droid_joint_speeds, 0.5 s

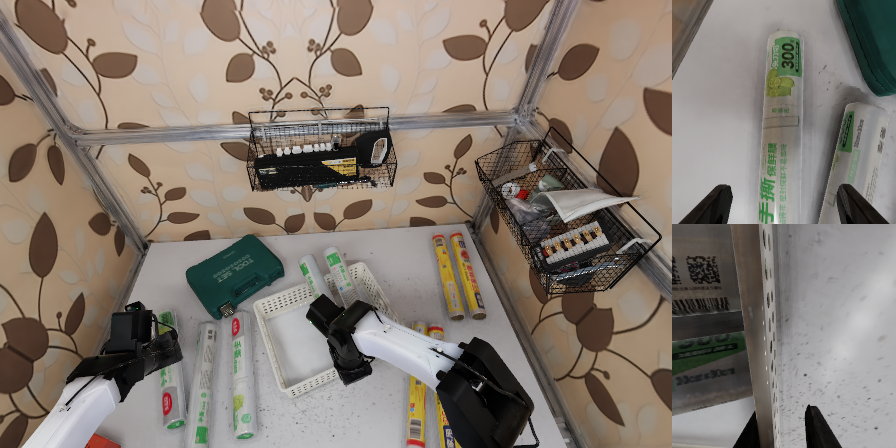R joints 41 102 73 -56 3 112, 258 -86 67, 9 2 -100, -94 -32 -9, 28. L joints -1 70 45 -33 -11 -17, 308 344 118, 53 20 -83, 36 -93 0, 69. Camera -55 -57 869, 70 -3 -72, -7 -100 -2

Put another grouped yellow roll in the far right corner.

[0.00, -0.03, 0.07, -0.11, -0.01, 0.00, 0.68, 0.00, 0.00, 0.00, 0.00, 0.00, 0.00, 0.25]
